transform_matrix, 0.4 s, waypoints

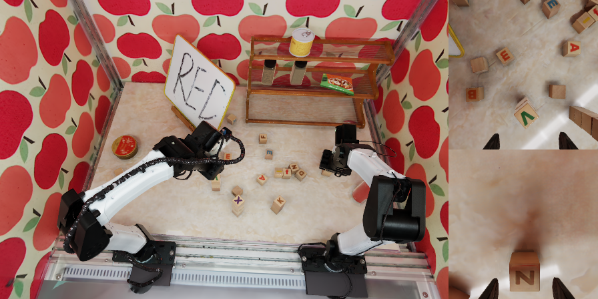R 321 -333 56, 32 -10 -94, -29 -96 0, 48. L 244 85 189, 36 -30 -89, -64 -77 0, 48. Camera -149 27 955, 50 3 -86, 5 -100 -1
right matrix: 0.903 -0.287 0.319 0.321 -0.271 -0.958 -0.095 -0.333 0.333 0.000 -0.943 0.056; gripper: 0.048
left matrix: 0.679 -0.641 0.358 0.244 -0.568 -0.768 -0.296 0.085 0.464 -0.002 -0.886 0.189; gripper: 0.048

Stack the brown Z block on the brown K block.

right matrix: 0.896 -0.270 0.352 0.329 -0.253 -0.963 -0.095 -0.332 0.364 -0.004 -0.931 0.035
left matrix: 0.680 -0.641 0.357 0.244 -0.569 -0.768 -0.295 0.085 0.463 -0.002 -0.886 0.189; gripper: 0.047
